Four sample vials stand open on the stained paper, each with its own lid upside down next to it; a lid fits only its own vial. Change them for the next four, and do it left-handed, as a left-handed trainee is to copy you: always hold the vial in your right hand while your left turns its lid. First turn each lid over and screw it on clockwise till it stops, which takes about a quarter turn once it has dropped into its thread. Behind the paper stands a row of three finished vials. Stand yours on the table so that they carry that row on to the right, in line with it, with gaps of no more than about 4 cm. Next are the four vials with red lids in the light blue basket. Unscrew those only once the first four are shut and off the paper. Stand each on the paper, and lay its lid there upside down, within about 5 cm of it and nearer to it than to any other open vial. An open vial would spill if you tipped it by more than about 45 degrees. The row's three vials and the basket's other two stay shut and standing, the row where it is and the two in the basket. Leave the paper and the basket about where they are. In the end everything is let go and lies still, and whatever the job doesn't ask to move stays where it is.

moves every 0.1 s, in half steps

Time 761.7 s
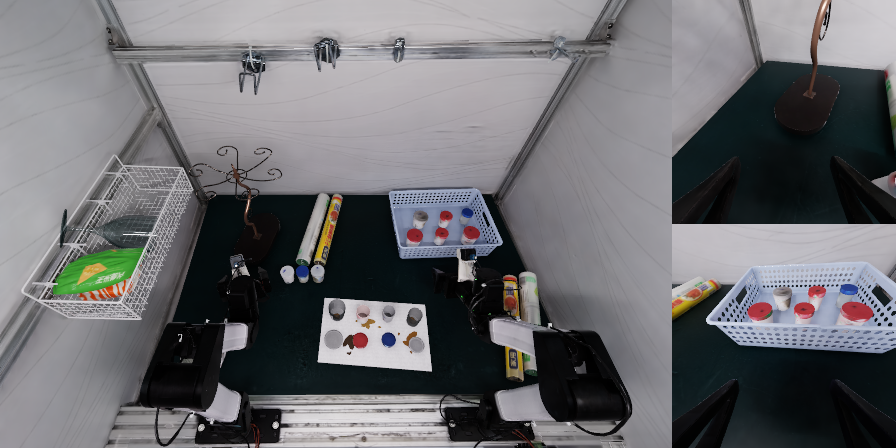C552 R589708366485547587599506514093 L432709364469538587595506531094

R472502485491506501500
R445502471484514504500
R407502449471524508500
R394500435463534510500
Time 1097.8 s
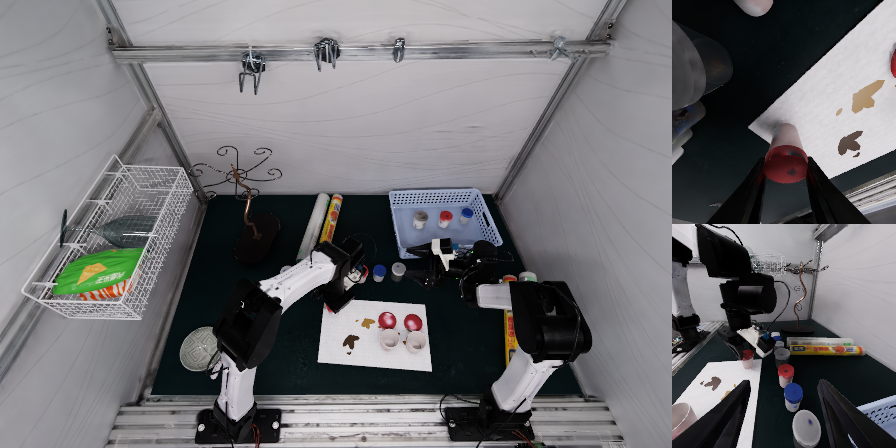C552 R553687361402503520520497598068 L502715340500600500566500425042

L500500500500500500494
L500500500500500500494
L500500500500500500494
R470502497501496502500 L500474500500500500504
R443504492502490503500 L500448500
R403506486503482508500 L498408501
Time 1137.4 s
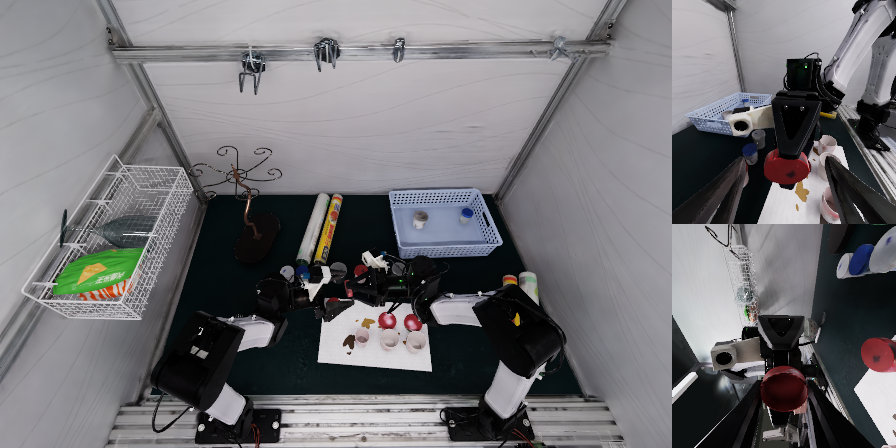C552 R510685338400500494500600501042 L512683337598500522522500402083

R502496499
R502496499
R516496501 L485500496
R528496505 L473500493
R543502506500500493490 L449504487495496506500
R555510505500502483490 L432508480489494513500
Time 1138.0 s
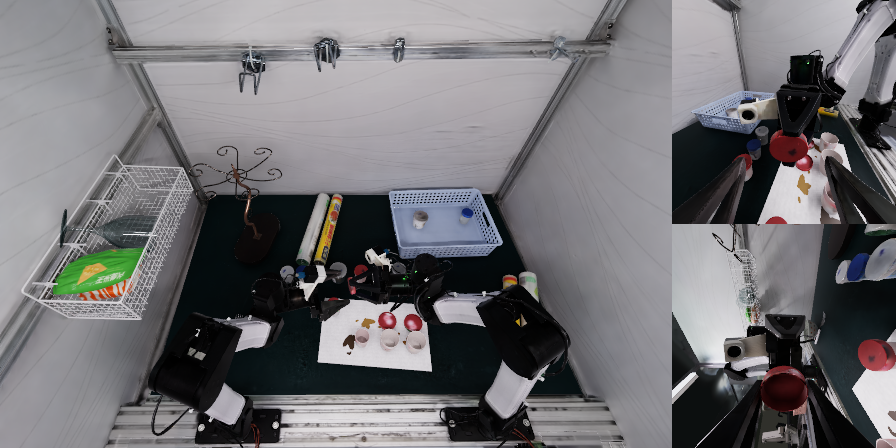C552 R513684340400501496501600502042 L507683338597501525525499403083

R547532491501504453490 L415514475473482531500
R534556478499508427490 L407530473459474549500
R522580472498512401490 L397556473437464567500
R521608468494518379490 L386578478420452580500
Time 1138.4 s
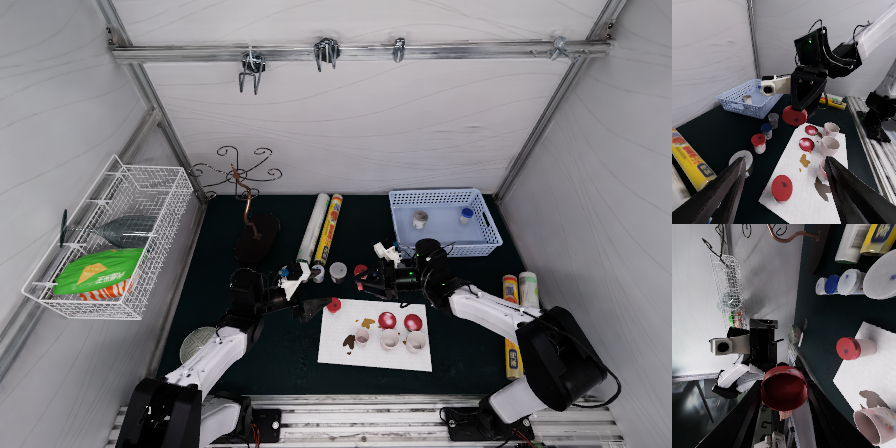C552 R517683341403524503524597508042 L495679337592517536537497407083

R527632459491522361490 L368596477406442592500
R541640454492524348490 L350600463398434601500
R556634455495526346490 L336596450393432609500
R570636464495528349490 L325594438393430611500
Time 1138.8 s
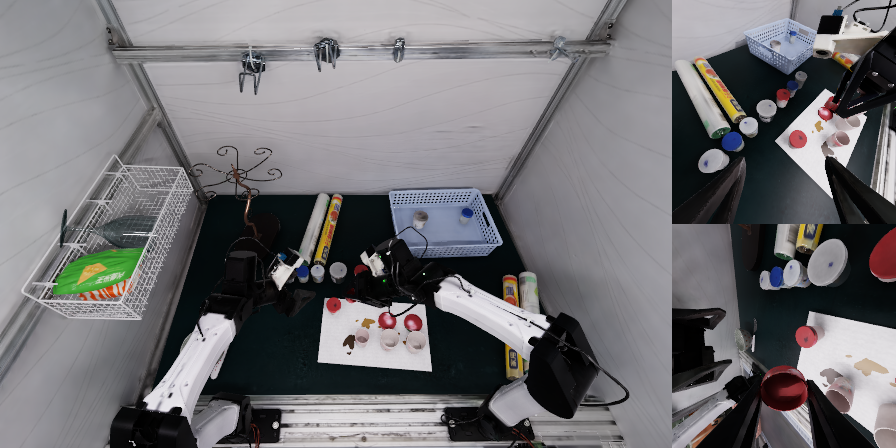C552 R513692335434575511575565507042 L481685341566560545564486425083

R580642474494532359490 L327594430395432610500
R584632479497532369490 L335594424399436602500
R580616484498528401490 L367574425418450581500
R570602491500522428490 L398546433438462562500
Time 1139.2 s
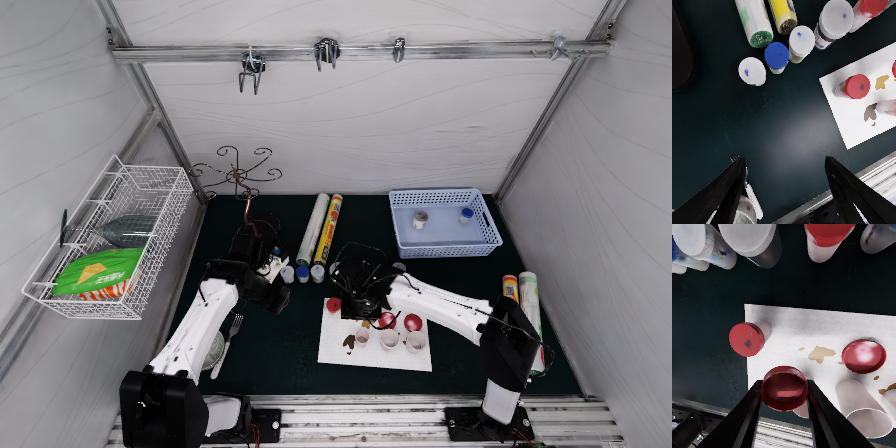C552 R516709331484598515599516500042 L460696337520595524587494452083

R559592497500518456490 L434520446464476538500
R544586500500514473490 L461504459479486522500
R536582499499512481490 L478500469487494512500
R526574499497508485490 L488496477490496507500
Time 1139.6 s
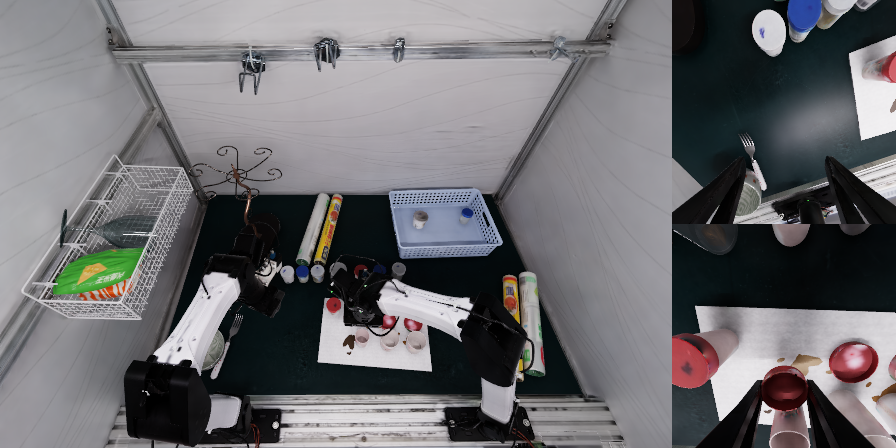C552 R521719331496599516600505496042 L455698334508598516591500458083

R520558500497508490490 L492496479491498504500
R519546499497506490490 L494496482492498503500
R522538496497506490490 L496498484494498502500
R524534495496506488490 L497498490
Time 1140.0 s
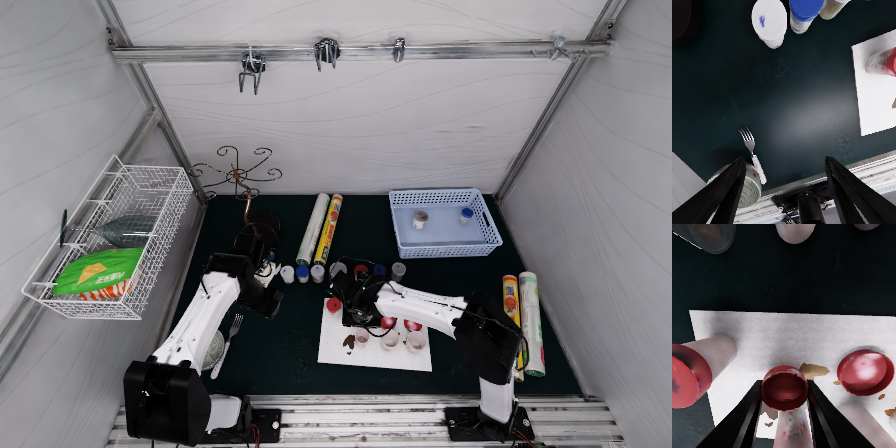C552 R520722332495598518600506496042 L454698332506599513591500459083

R526534491495506486490 L498498494
R526534491493506487490
R527534490493506487490
R527532490493506487490
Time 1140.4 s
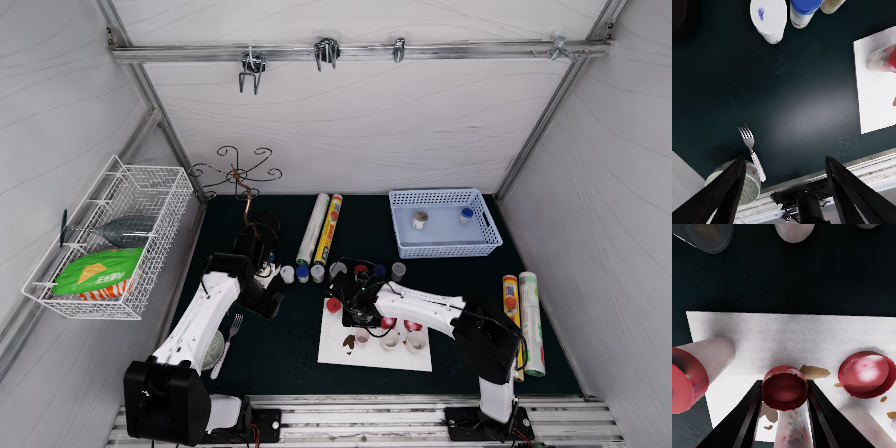C552 R520723332496598518600505495042 L454698332506599512591500459083

R524528492495506489490
R518516494497504492490
R512506496
R508500497
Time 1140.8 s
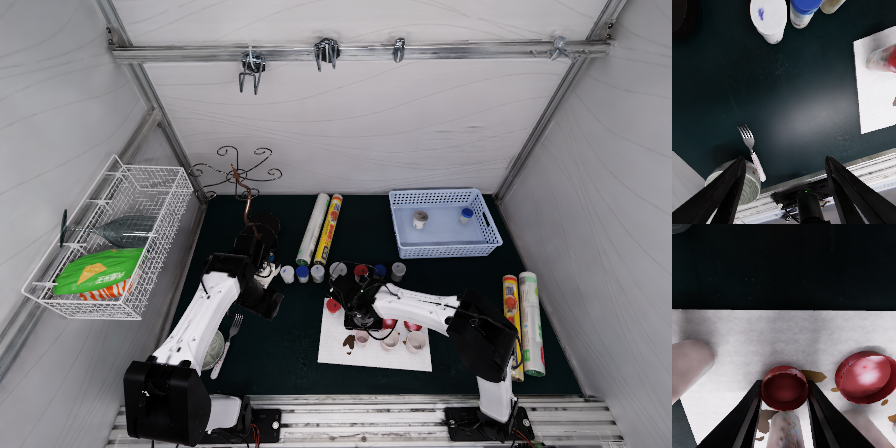C552 R522726331500599516600501493042 L454698332506599512591500459083

R503498498
hold
hold
hold
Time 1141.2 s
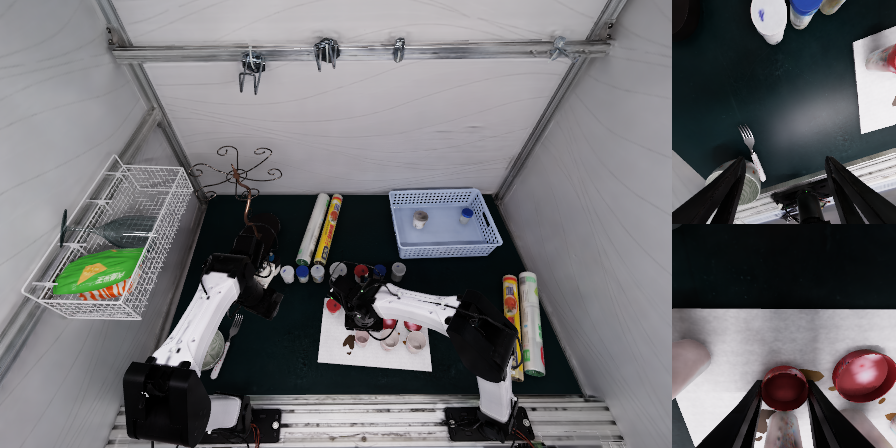C552 R523726331500599516600501493042 L454697332506599512591500459083

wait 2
R498500501
R498504501
R498504501500500500518
R498504501500500500518
R498504501500500500513
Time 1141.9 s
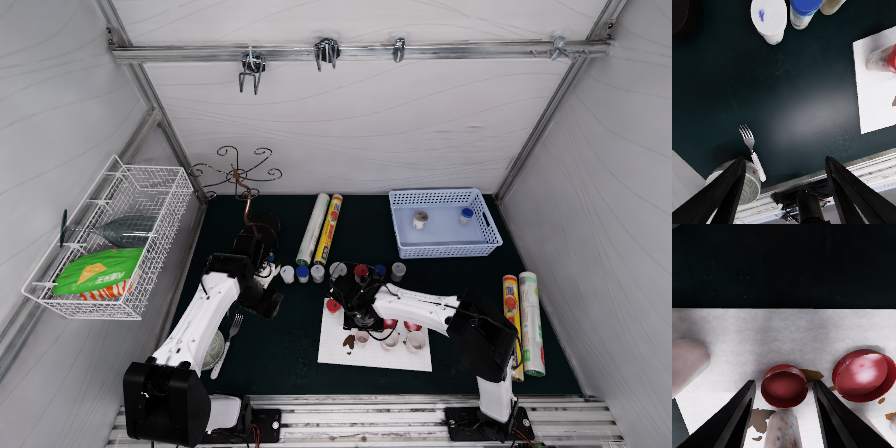C552 R523726331501599516600501493058 L454697332506599512591500459083

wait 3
R498490501
R498474501
R498450501
R497424502
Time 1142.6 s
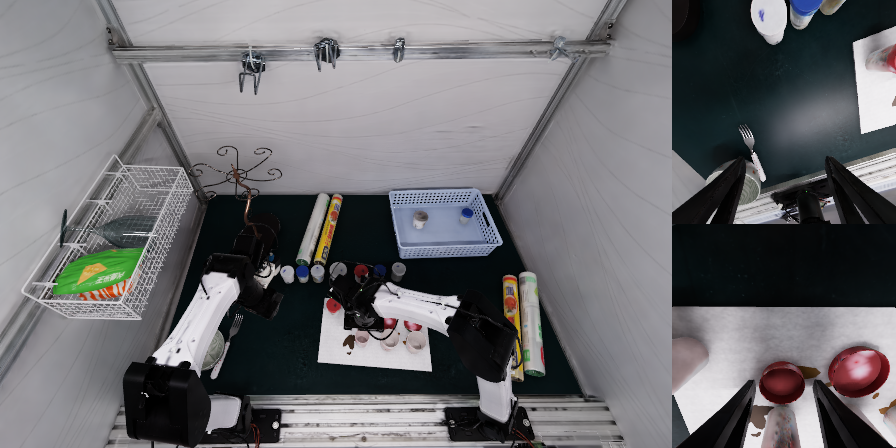C552 R523724331502599515600499493058 L454697332506599512591500459083

R499406506505496506500 L531504505498508501500
R505396506509494509500 L561506510495516504500
R523398518524476520500 L606510520492526506500
R533404535541462530500 L629516525489530508500
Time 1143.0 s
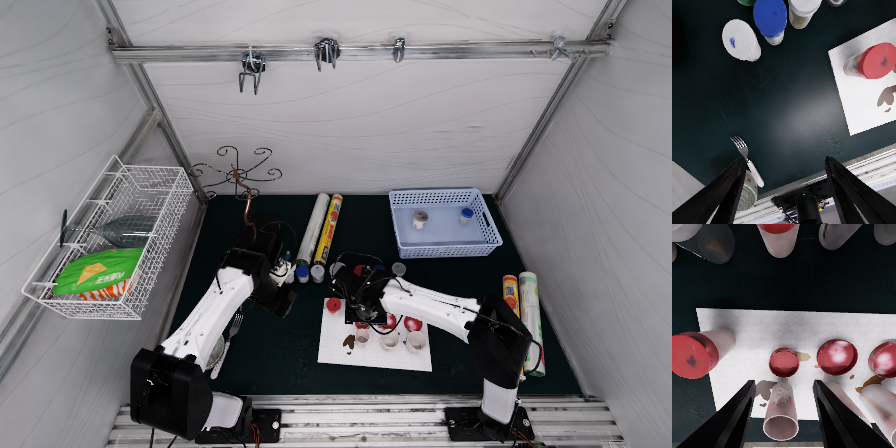C552 R525713332496598519600504498058 L466697334507599512585500448083

R549418554559444541500 L639522526487530509494
R544426572572432549500 L638522521485530511494
R529426585582420556500 L632522519487528512494
R511418591589412562500 L626522518485528513500
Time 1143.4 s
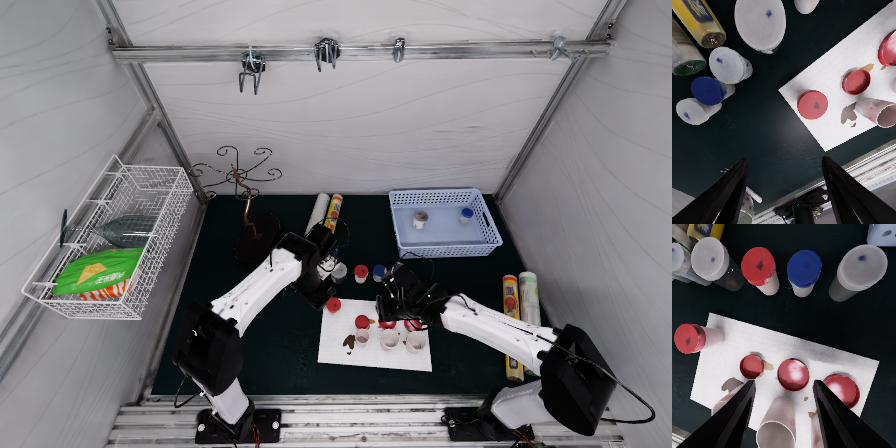C552 R541709338472588539595519524058 L491699339506600506573500431076

R498406590596404564500 L592522508487522512500
R493394586602400567500 L561522503487516512500
R492384577605396567500 L520518490488506511500
R493374566611394568500 L502516489490502510500
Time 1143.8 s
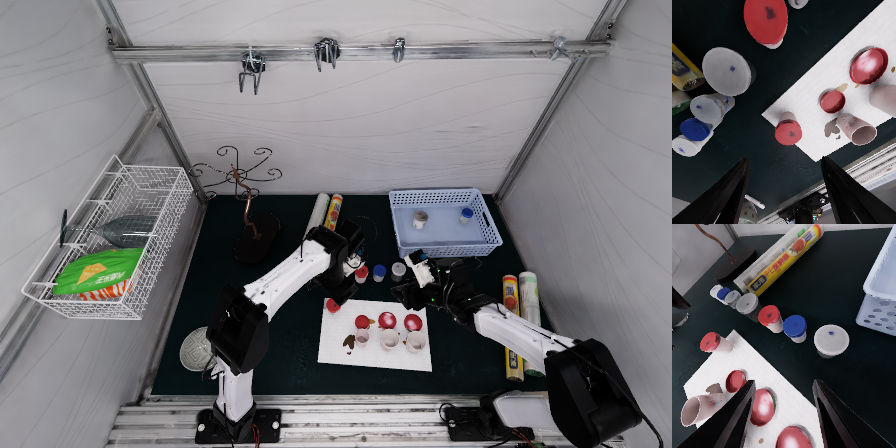C552 R550705353436559550574529561058 L502700342504600504567500425075

R496378552610394564500 L493516487491502509500
R503382532610396561500 L495516489491502509500
R499386513598410550500 L496516491493500507500
R497386502590426539500 L497516492493500507500
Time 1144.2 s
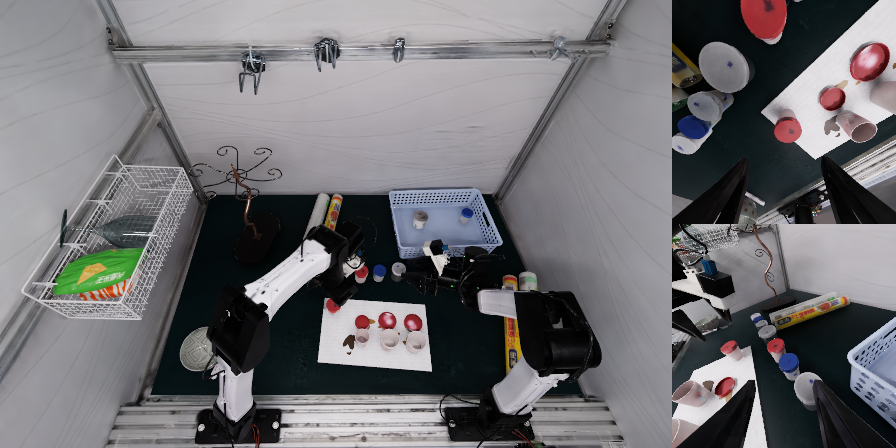C552 R555699363409520537541520589058 L502700341503600502567499425075

R489400485569446524500 L497516492495500506500
R488422477549462514500 L498512494496500505500
R490446475532474507500 L499504498
R492460481522482504500
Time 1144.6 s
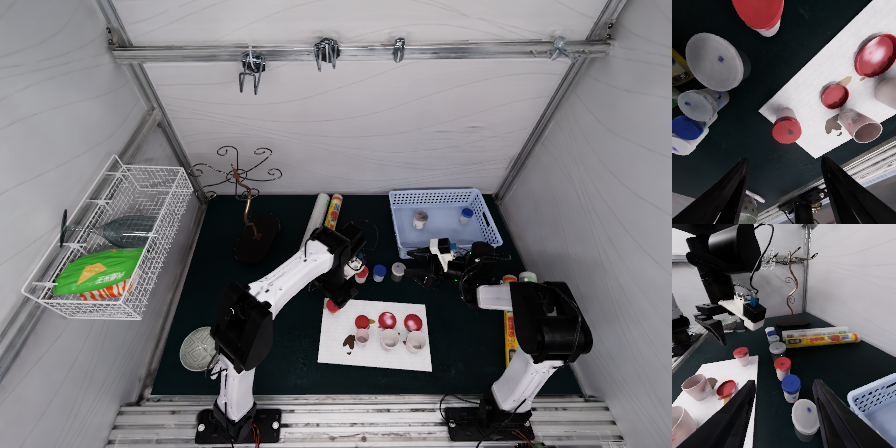C552 R554691362404507526526504596058 L502701340500600500566500425075

R493470487517486503500
R496474491514488502500
R498478494511492502500
R498486497507496500500
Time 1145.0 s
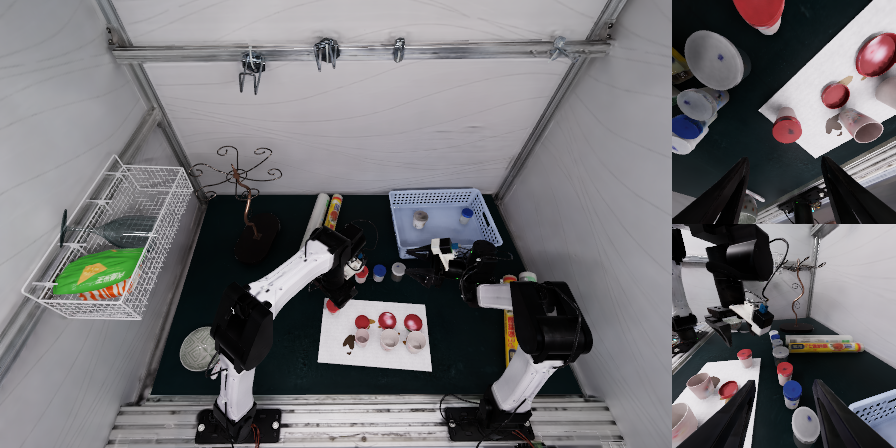C552 R553688361402504521521498598058 L501702340500600500567500425075

R498494497
hold
hold
hold
hold
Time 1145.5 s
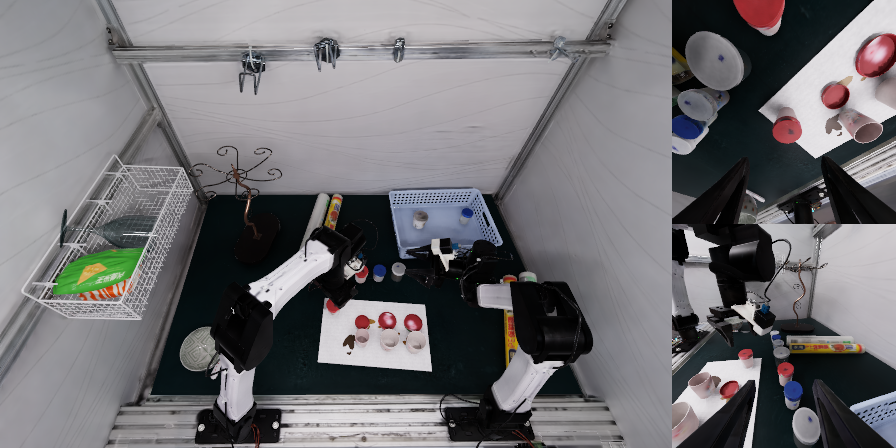C552 R553688361402504521521498598058 L502702340500600500567500425075

hold
hold
hold
hold
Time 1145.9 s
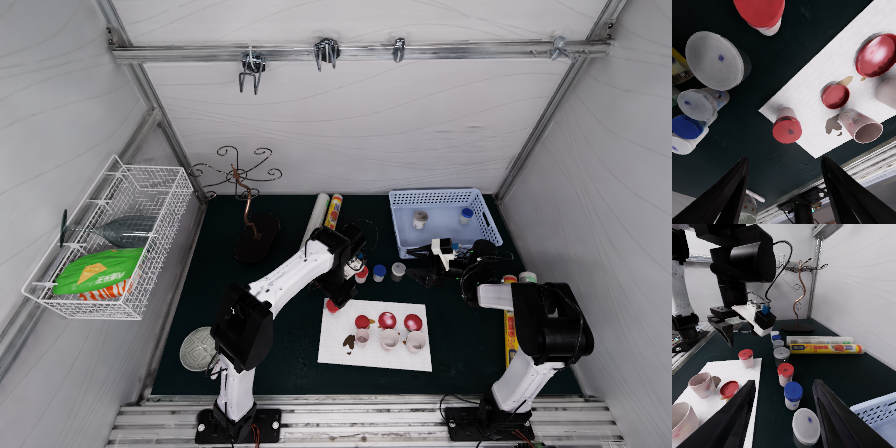C552 R553687361402505521521498598058 L502702340500600500567500425075

hold
L502518499
L500534497
L501556494
L500570493
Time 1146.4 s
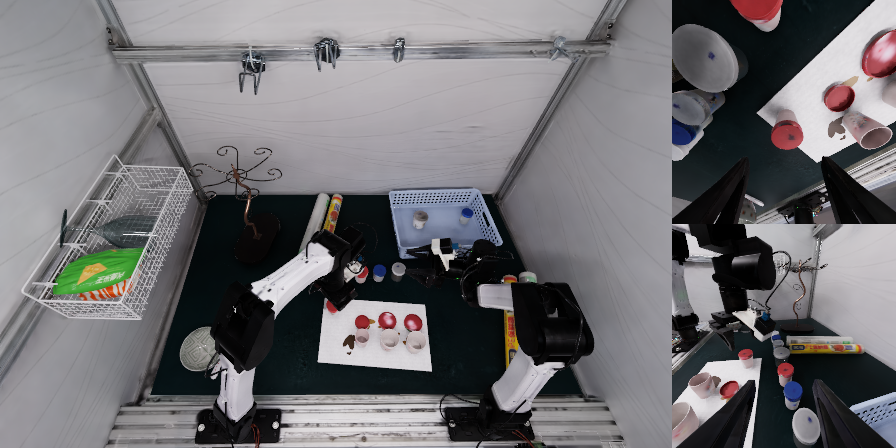C552 R553687361402505521521498598058 L501706340500600499567500425075

L502564496
L507554503
L507540503
L506532501
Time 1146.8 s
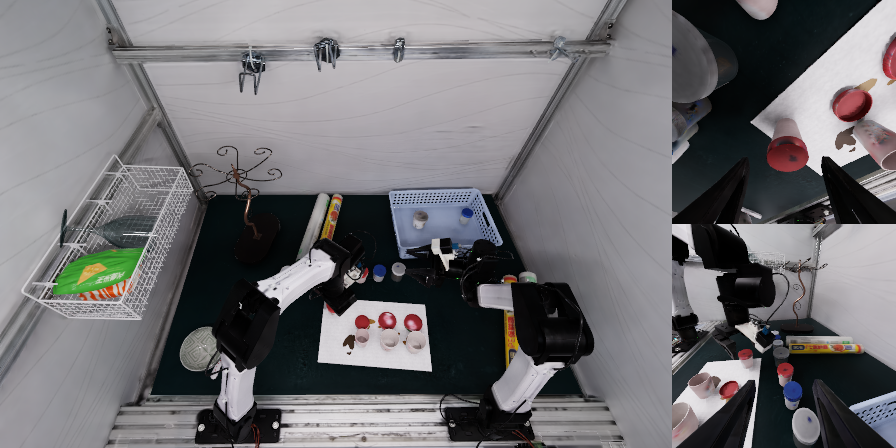C552 R553687361402505521521498598058 L501713340500600500567500425075

L502522499
L500516497
L498514494
L497514492
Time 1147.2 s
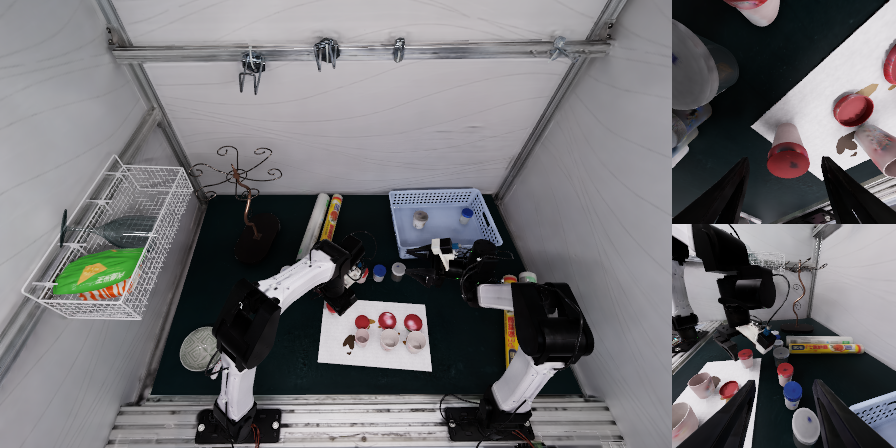C552 R553687361402505521521498598058 L502714341501600501567500426075

L497514492
L496514491
L497510492
L499506496
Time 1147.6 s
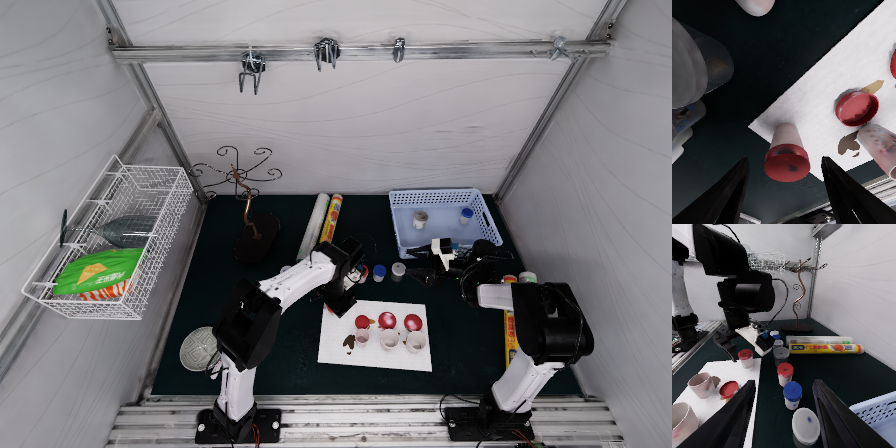C552 R553687361402505521521498598058 L502715340500600500567500425075

hold
hold
hold
hold
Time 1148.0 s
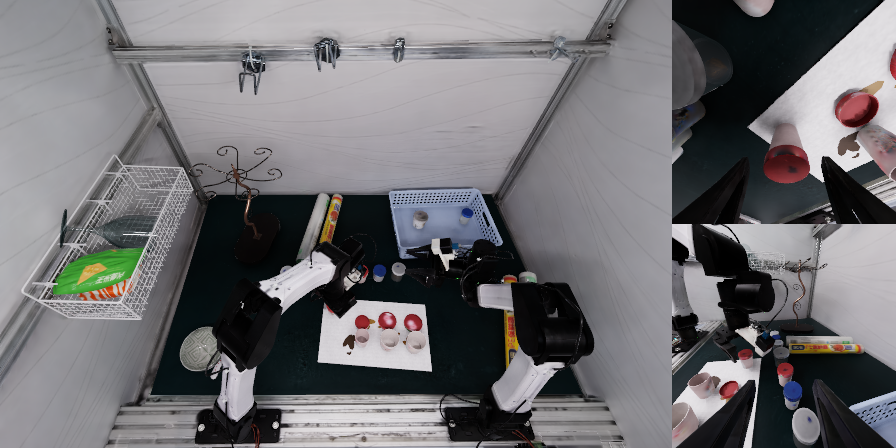C552 R553687361402505521521498598058 L502715340500600500567500425075

L500500500500500500460
L500500500500500500460
L500500500500500500478
L500500500500500500494
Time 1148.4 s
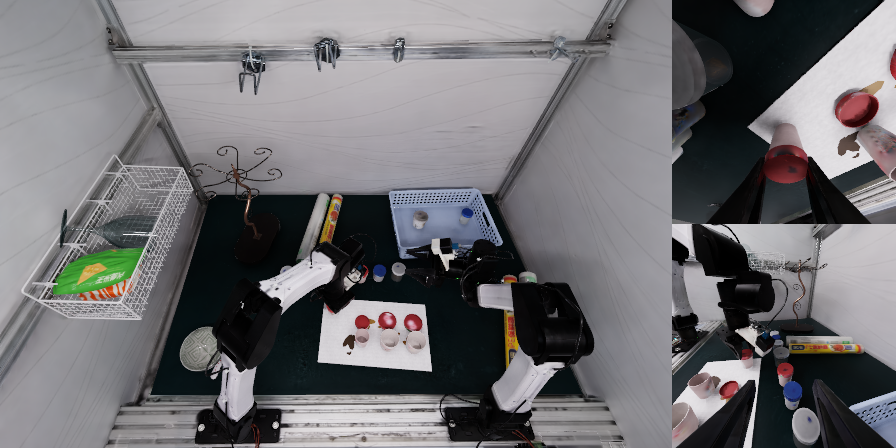C552 R553687361402505521521498598058 L502715340500600500567500425042

L500500500500500500494
L500500500500500500494
R472502495501494504500 L499474498500500500504
R444504491502488506500 L499448498
R402510484503480510508 L499410498
R377520483501478512508 L500374503502502496500
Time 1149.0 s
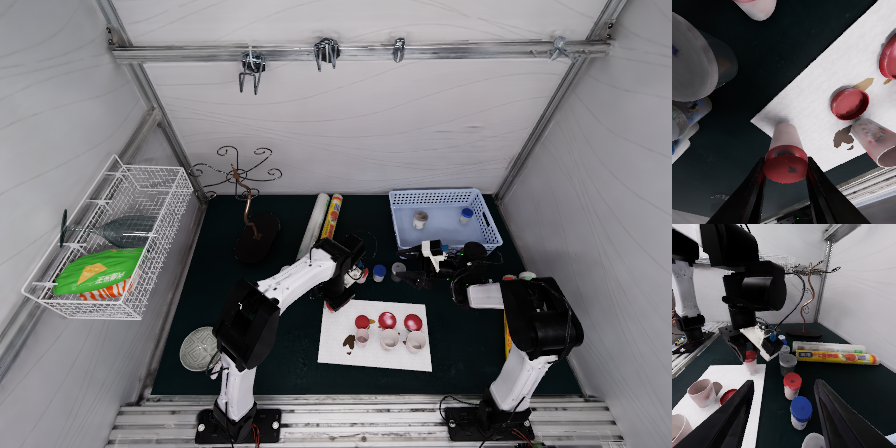C552 R543688359401502513513496599063 L502709340500600500567500425042

R366516485502478513510 L491366514509514481500
R367506490506480515506 L475372520512526469500
R372502493508482514508 L458388538519544447500
R377506493505482514505 L453390561529558427500
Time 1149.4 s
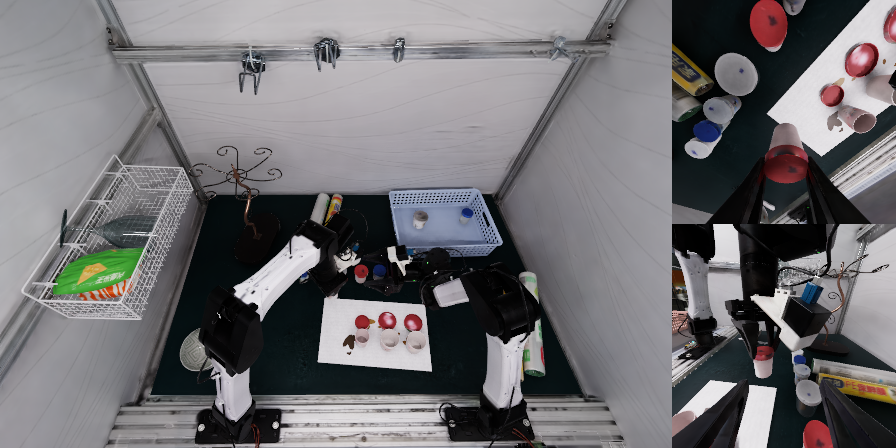C552 R520689355400495497498493600073 L498695345514599504559495419042

R406510496501488512500 L469410557530558429500
R431512500499492508500 L493432542528556440500
R466514505 L520452518521546458500
R486512508 L530464503515534470500
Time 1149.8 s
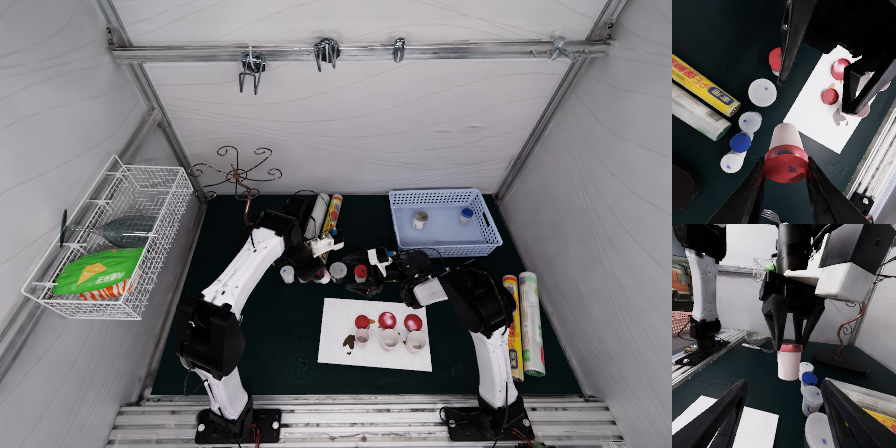C552 R509689353401491490491490599074 L492688352538592508541491409042

R495514511496504501500 L522470499510520480500
R498516511494504499500 L516474498508512484500
R498518511494504499500 L510474500508508487500
R497518510494504499500 L510476500506506488500
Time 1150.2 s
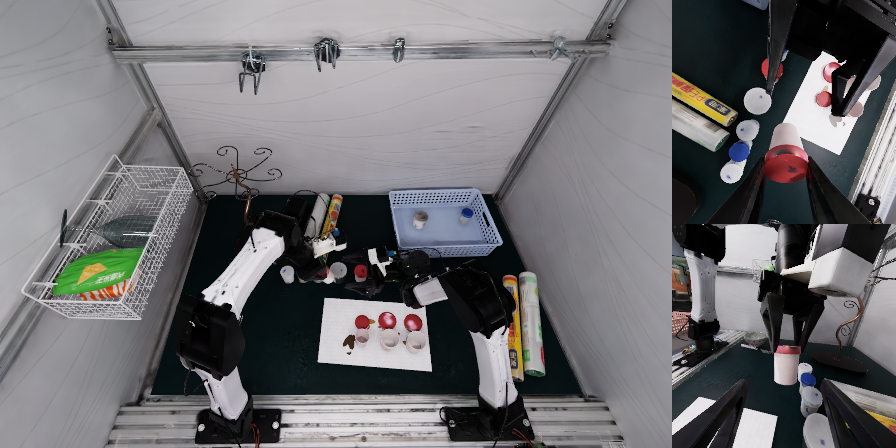C552 R509689354401491491492490599074 L494687352542590506536490407042

R499518508494504499500 L506476501507504490500
R499512506 L503478500507502493500
R500504503 L498482501505500496500
L498490501
